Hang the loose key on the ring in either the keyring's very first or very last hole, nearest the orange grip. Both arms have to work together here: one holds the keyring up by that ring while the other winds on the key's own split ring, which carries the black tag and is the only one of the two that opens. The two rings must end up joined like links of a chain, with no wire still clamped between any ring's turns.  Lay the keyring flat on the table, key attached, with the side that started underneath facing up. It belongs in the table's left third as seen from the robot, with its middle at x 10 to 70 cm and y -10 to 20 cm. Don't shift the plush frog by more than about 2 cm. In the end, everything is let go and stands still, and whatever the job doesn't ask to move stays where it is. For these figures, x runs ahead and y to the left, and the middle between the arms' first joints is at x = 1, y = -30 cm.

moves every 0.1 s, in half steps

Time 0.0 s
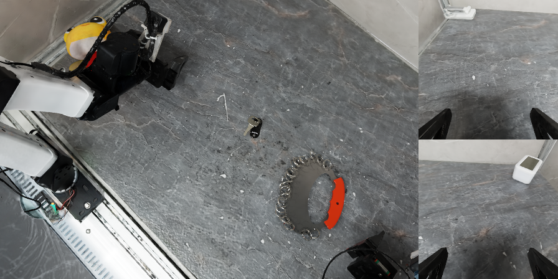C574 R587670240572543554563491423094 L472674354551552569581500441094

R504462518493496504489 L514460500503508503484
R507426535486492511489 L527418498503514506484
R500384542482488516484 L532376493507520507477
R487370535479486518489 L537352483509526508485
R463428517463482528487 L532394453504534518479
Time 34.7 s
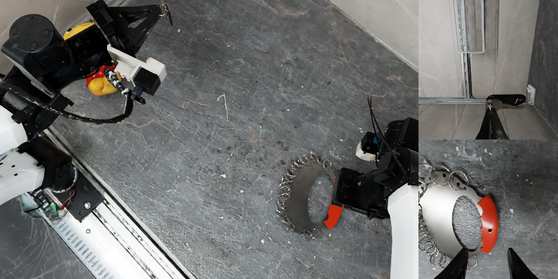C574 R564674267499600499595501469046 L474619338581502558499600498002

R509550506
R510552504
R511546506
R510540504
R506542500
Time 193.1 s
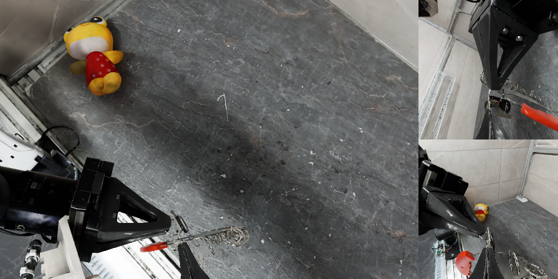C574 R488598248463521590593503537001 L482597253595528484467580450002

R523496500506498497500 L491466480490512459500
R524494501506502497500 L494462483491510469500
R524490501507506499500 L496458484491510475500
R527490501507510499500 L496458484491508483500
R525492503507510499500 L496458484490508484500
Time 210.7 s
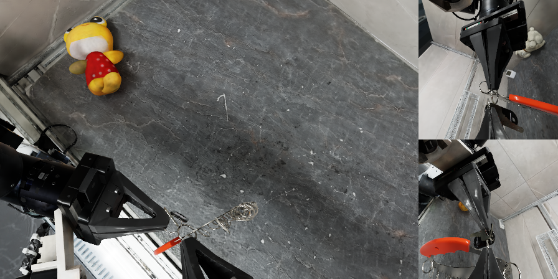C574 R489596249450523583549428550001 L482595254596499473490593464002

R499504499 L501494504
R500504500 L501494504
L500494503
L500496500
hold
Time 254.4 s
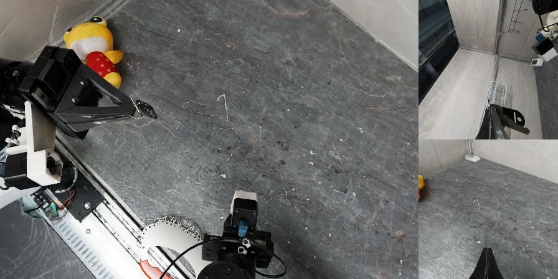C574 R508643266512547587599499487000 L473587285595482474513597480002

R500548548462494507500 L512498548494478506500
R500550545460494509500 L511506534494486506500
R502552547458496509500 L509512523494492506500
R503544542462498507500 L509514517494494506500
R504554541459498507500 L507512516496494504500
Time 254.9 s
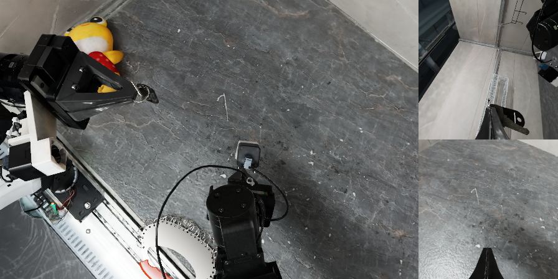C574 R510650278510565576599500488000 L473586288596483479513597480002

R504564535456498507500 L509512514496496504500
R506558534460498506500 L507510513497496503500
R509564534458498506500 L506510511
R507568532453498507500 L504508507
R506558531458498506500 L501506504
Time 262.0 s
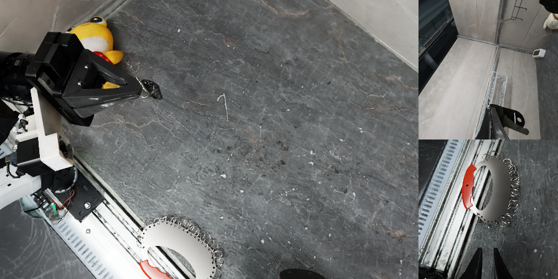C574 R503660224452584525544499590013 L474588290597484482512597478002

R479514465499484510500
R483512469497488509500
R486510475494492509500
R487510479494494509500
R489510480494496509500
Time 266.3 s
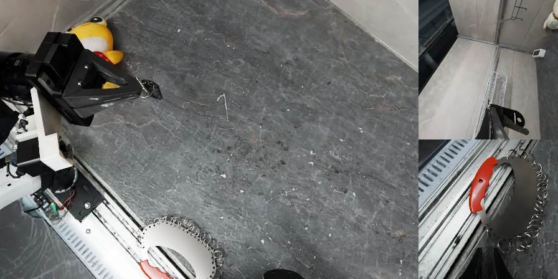C574 R497677223443578525523486596013 L474588290597484482512597478002

R490512507
R493516507
R494520506497506500500
R492522503497506500500
R496520501496506499500
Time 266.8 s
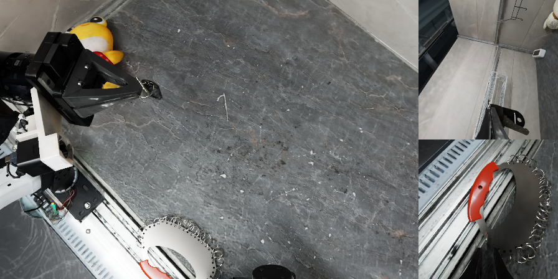C574 R494678224442577525522486596013 L474588290597484482512597478002

R499518501499506499500
R501518504499506496500
R501520501499506496500
R500520503499506496500
R504518501499506496500
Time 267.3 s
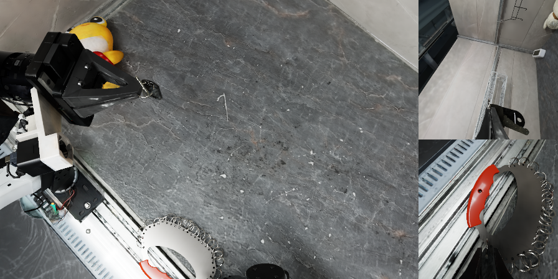C574 R492679225441577525522486596013 L474588290597484482512597478002

R507516501497506494500
R510514501497506494500
R511514500497506494500
R511512500499506493500
R511510500499506493500
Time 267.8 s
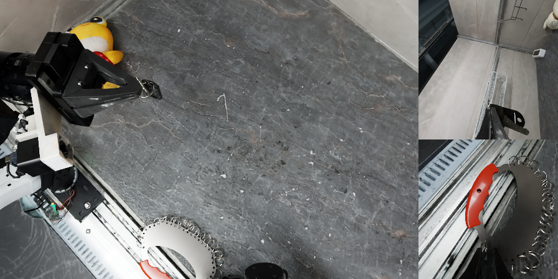C574 R492680225441577525523486596013 L474588290597484482512597478002

R510510499499504496500
R506508497
R504504499
hold
hold
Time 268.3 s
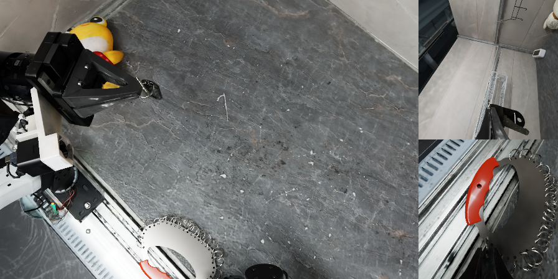C574 R493682225443578525524486596013 L474588290597484482512597478002

hold
R499500501
R497502500
R499502501500500500487
R499502501500500500487
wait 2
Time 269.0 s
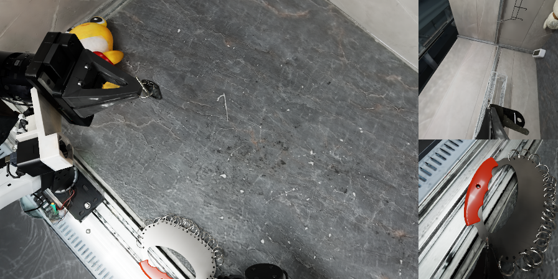C574 R493682225443578526524486596001 L474588290597484482512597478002

hold
hold
hold
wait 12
R501502499499500499514
R500500500499500499508
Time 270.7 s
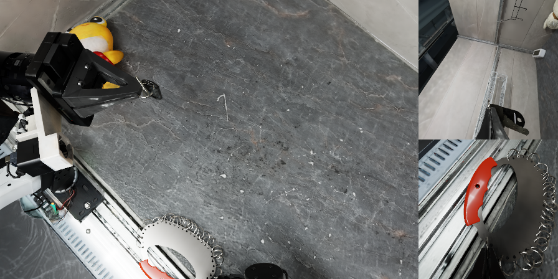C574 R493682225443578526524486596007 L474588290597484482512597478002

R500502500499500499505
R497498503
R497498506
R497500506
R499498507
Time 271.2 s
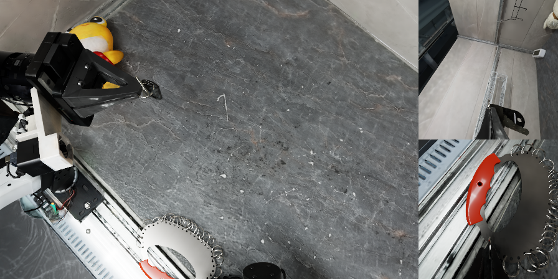C574 R493683225444579524524488596008 L474588290597484482512597478002

R499496507
R497494509504500501493
R497494509504500501493
R497494509
R499494507
R499496507
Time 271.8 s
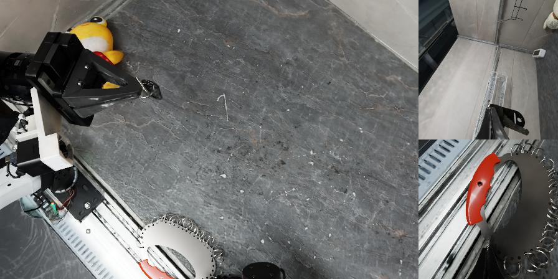C574 R492683225444579524524488596002 L474588290597484482512597478002

R499496507
R500496506
R500496503
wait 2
R499488504
R499478504
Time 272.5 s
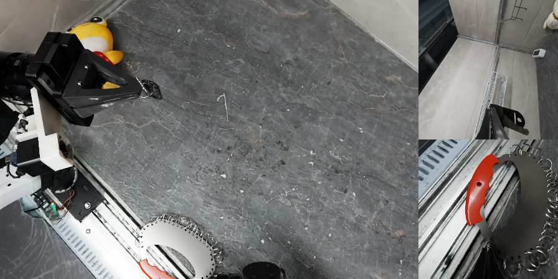C574 R492683225444579525524487596002 L474588290597484482512597478002

R497468506
R497460509
R497458506
R497462503
R497472497
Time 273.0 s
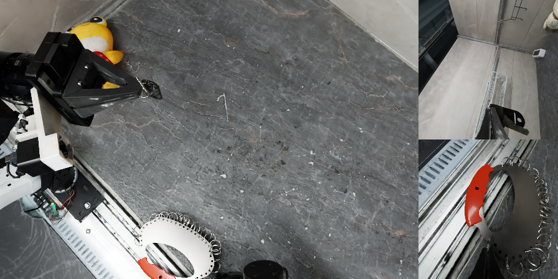C574 R492677227443578527524485596002 L474588290597484482512597478002

R499482496
R497490494
R499492496
R499490499
R497490500
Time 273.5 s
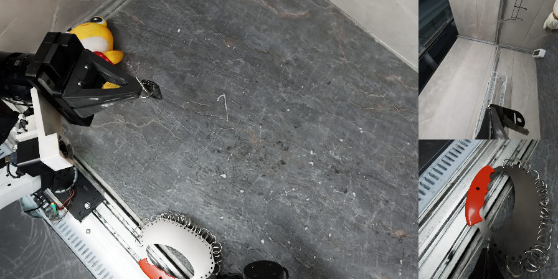C574 R492676226444579525524487596002 L474588290597484482512597478002

R499490501
R499492501
hold
hold
hold
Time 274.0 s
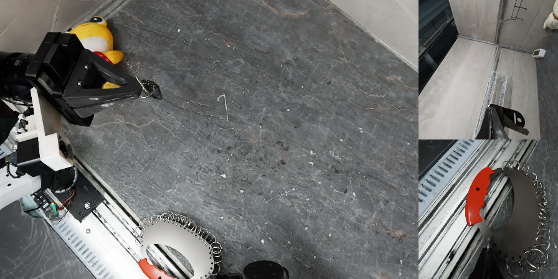C574 R492675226443579525524487596002 L474588290597484482512597478002

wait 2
R497494503500506503499
R496486504497512506499
R494478506497518509499
R494474506496520510499
R492472506493524513499
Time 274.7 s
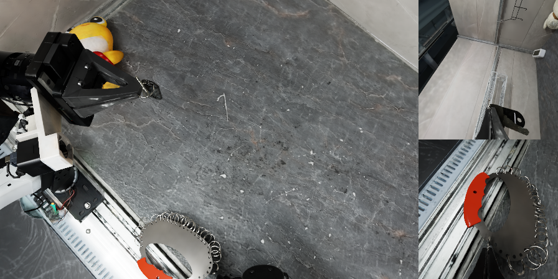C574 R491672227442577528531488594002 L474588290597484482512597478002

R492472506492526514499
R492468506492528517499
R493466507492530517499
R489460511494532520499
R485454516496532521499
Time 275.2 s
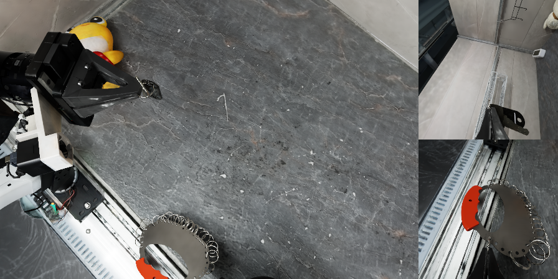C574 R489665227440571535548497588002 L474588290597484482512597478002

R480444526503532523499
R476436538510534524499
R473424550517534525499
R472416557523534528499
R473408567528534528499
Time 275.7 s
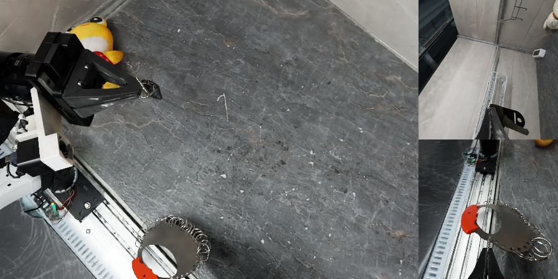C574 R483656229437563546561503579002 L474588290597484482512597478002

R474400572531534528499
R476392578534534528499 L503500494499502501500
R481384579538534529499 L503498489
R490380575540534528499 L506496477493504501500
R499376569538534527499 L510492467492506503500
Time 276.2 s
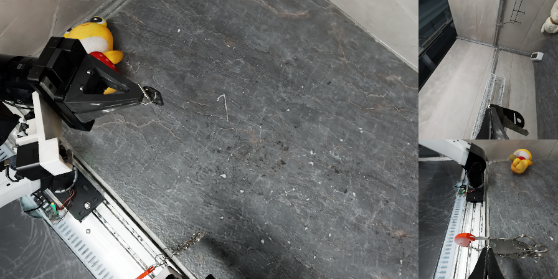C574 R479645237438550561571503570002 L475588288597484480511597477002

R507366561538534524499 L510490456489508506500
R513360555540534522499 L510488450487506507500
R520360548538532521499 L503492446487504510500
R523364542537530522499 L498498445489504514500
R526368537534528520499 L494506449490500518500
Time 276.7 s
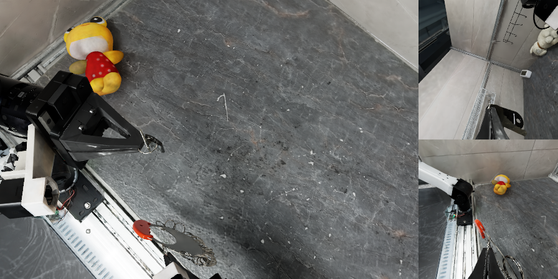C574 R480627243446536576582502557002 L475587273593488467501594467002

R526372531530524518499 L493510451494500520500
R526378525527520515499 L497516455497496517500
R526390522523518514499 L500516466501492513500
R524416518520516511499 L504510487501486507500
R523428517517514508499 L506498500504482501500
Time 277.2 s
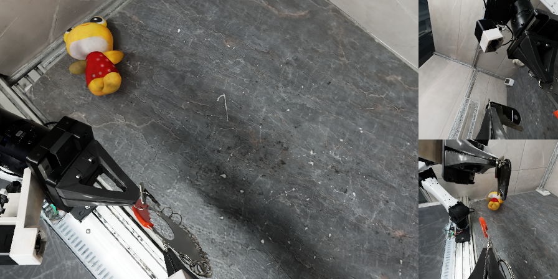C574 R482612245449527582585503552002 L474592260592498460487593465002

R523436517516514507499 L506492503503482497500
R523432517517514508499 L504488496503488494500
R521434518517512508499 L506486497501490493500
R520440517517512508499 L507486504501490493500
R520444517516512507499 L506488503501492493500
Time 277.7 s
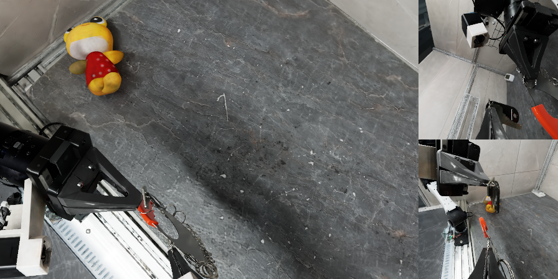C574 R484607246451526583587504550002 L474593259594499465488593465002

R516444515516510507499 L506488500501494493500
R518442515517512506499 L504488496501496493500
R518440518518512507499 L506490494500496494500
R517448517517512506499 L506490497500498494500
R514454517516510507499 L507490499500498494500
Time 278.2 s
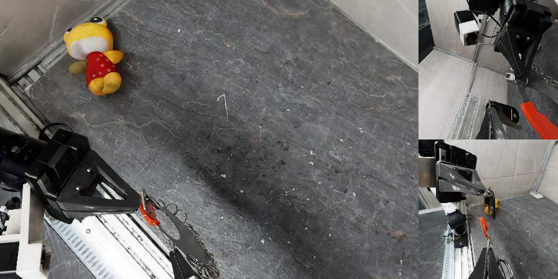C574 R485604246452525584587504549002 L474593258594499466489593465002

R514458517514510506499 L507490501500498494500
R511458517516508507499 L507488499500500494500
R511456517517508506499 L507490499500500494500
R511456517517508506499 L506488497500500494500
R510456516517508506499 L504490499500500494500
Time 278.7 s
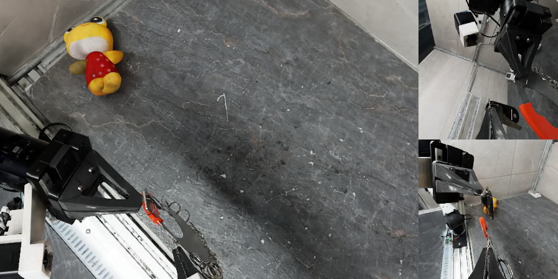C574 R486604246454525585588504547002 L475593258594498467489593465002

R507458513517506506499 L501490499
R503466508514504506499 L501494499
R500474506510502504499
R500484503507500501499
R499492501
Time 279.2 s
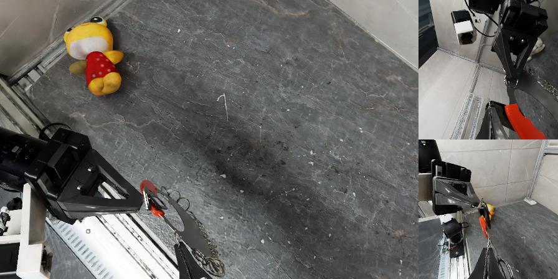C574 R487599248455518588589503545002 L475591259594496467492593465002

hold
R499504499
R499506499
R499506499
R499506499
R499506499
R499506499
R499506499
R500506500
R500506500
R500504500487500496499 L499500501
R501504499476500493499 L499498501
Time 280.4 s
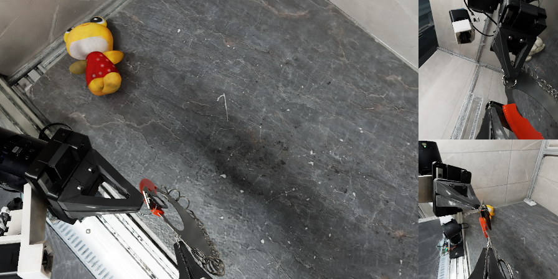C574 R487598248455520587589503545002 L475591259594496467492593465002

R501502499465500490499 L499498504
R503506494460500489499 L499496504
R503512491458500489499 L497494503
R503522489452500489499 L496494501
R503532486448500488499 L494490503
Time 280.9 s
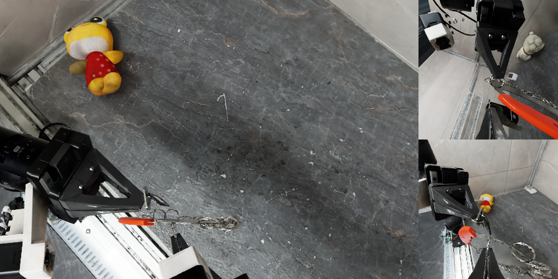C574 R486594250458536583590504544001 L475592259594497467491593465002

R503536483448500488499 L494488503
R504538479446500489499 L494484506
R506536477445500488499 L493480504
R507534476445500488499 L493478504
R504536473445500488499 L490476501
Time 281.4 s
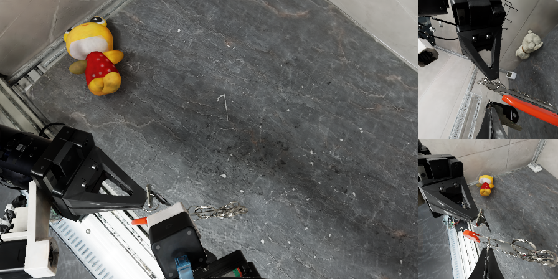C574 R486593252462557573591507542001 L476593260595498468490593466002

R505540469443500486499 L490472504
R505540466442500488499 L490472504
R508538466453500490499 L490472504
R508538463463500495499 L490474501
R508538460473500496499 L492476500
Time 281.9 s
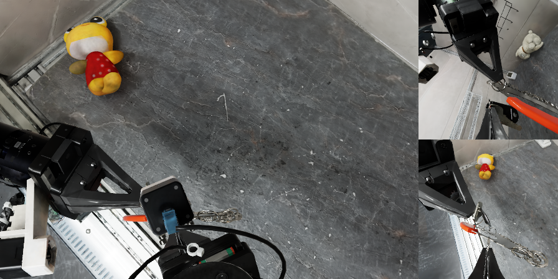C574 R486594252466573559591510540001 L476592260595498467490593466002

R507528467479500499499 L490478501
R504522473492500503499 L490478501
R504520476503500506499 L493480501
R503518480513500507499 L494488500
R499502487523500511499 L497496500
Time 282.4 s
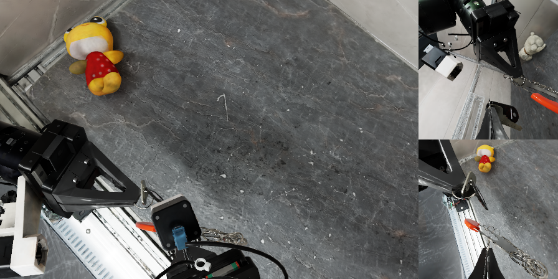C574 R488599248466574558591511540001 L475589260594497467491593466002

R496490499531500514499
R496490504534500514499
R494492509533500513499
R493490510535500513499
R493486513535500513499
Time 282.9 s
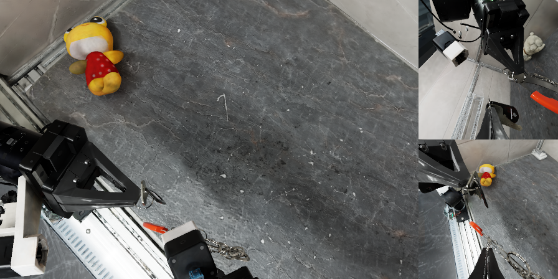C574 R488600247462562569591510541001 L475589260594497467491593465002

R493486510537500511499
R492482511537500511499
R492484511538500513499
R494484511540500511499
R496482510540500511499
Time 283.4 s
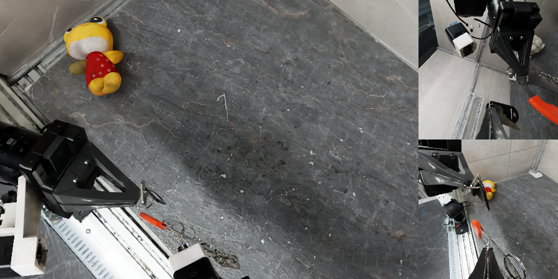C574 R488602247458545579590509543001 L475589260594497467491593465002

R494478509540500511499
R493474510540500511499
R494476509541500510499
R494476509541502510499
R496476507533502510499
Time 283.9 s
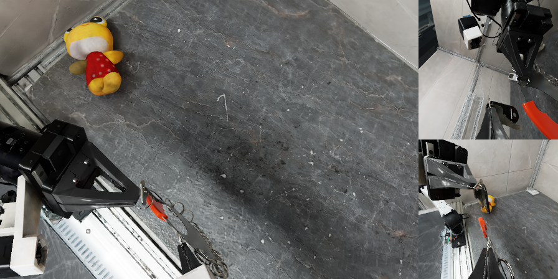C574 R487603247455527585589505545001 L475589260594497467491593465002

R497472506524502507499
R497472506518502504499
R500480503514502503499
R499488501510500501499
R500494500507500501499
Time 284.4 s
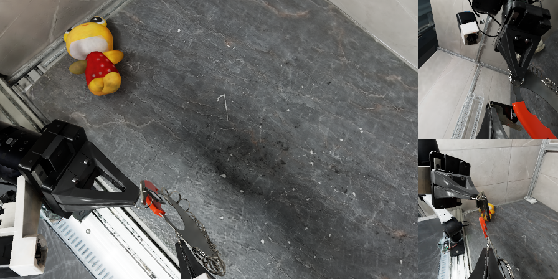C574 R487600248455520587589504545001 L474589260594497467491593465002

R500496500
R500496500
hold
hold
hold
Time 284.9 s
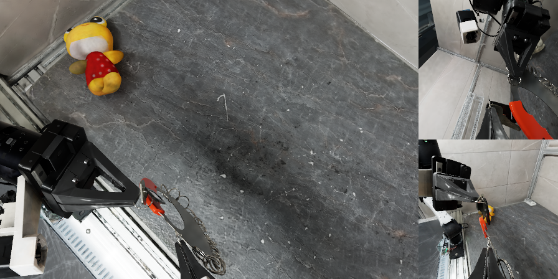C574 R487599248455518588589503545001 L474589260594497467491593465002

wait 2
R506506497494502497499 L496494513501498499500
R510508496487502496499 L490492524500496500500
R517512491482504493499 L483488531500496500500
R523512489476504493499 L479492527501500501500
R528510486472506492499 L479498518501502504500
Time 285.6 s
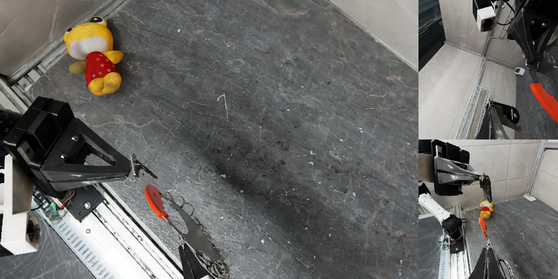C574 R489600247457524587590504544001 L472585268596494474497593465002

R532516484467506490499 L479504516500504506500
R532528479462506490500 L480506511500506508500
R532538473459506490499 L482506516499506507500
R534546469455506489500 L482504513499508507500
R535550467453506490500 L480504509499512507500
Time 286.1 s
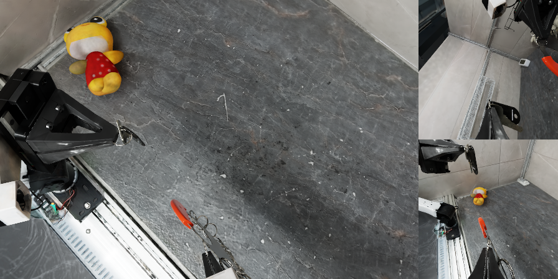C574 R494601245463538585592504538001 L469583275598493482500594465002

R538556464452506489499 L483508492499516507500
R538562462450504490500 L489510477499520507500
R537564460448504490499 L496516467496522507500
R535564459448504490500 L498516479496514507500
R534564455449502492500 L501516487496510507500
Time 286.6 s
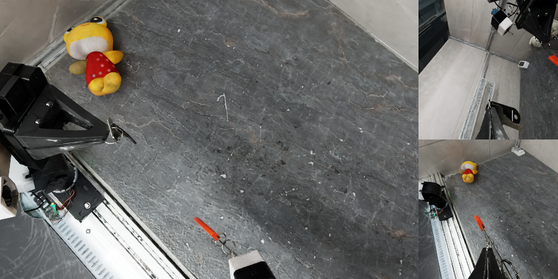C574 R503609242472559576595506530001 L467582275597494478499594466002

R534564449448502493500 L500516492496506507500
R532560445448502496500 L501516496496504507500
R529554442448502499499 L503512500497502506500
R527552439449502500499 L503508500
R525550435448502502500 L503506503
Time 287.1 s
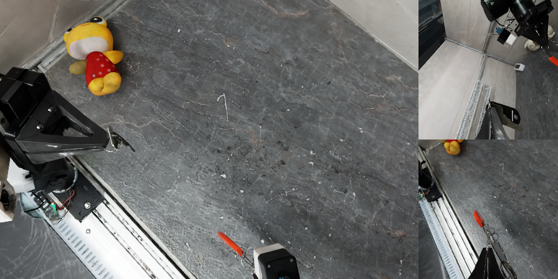C574 R511618237480577561597508522001 L467584274597496475495594465002

R522548435449502503500 L503504503
R521546433448504505500 L503504503
R518546433451504505500 L503504503
R515542436455502506499 L503502503
R508532443462500507500 L504504504
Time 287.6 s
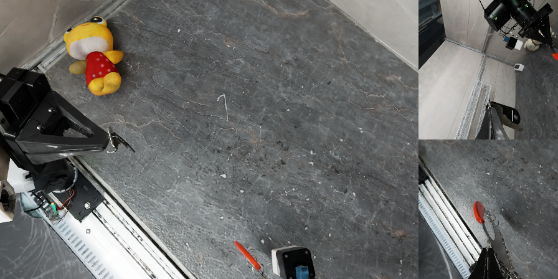C574 R517625230484589544598510515001 L467584274597496474495593465002

R505530446465500507500 L504502504
R500528449465500507500 L504502504
R500526449466502509500 L504504504
R498526451468502507500 L503502503
R500524452469502509500 L503502503
